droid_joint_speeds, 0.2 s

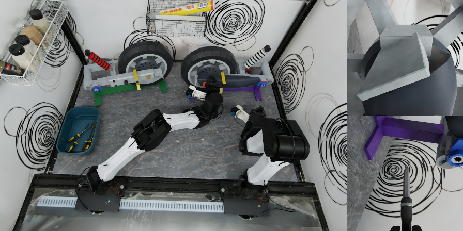R joints -4 99 14 73 27 -90, 353 -409 101, 83 -52 -18, 21 0 98, 10. L joints -56 152 115 34 -54 -91, 478 -171 147, 100 -4 -3, 3 -2 100, 57. Camera -130 -11 886, 49 2 -87, 3 -100 0

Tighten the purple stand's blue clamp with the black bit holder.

[0.02, 0.02, 0.03, 0.01, 0.01, -0.02, 1.00, 0.00, 0.00, 0.00, 0.00, 0.00, 0.00, 0.81]
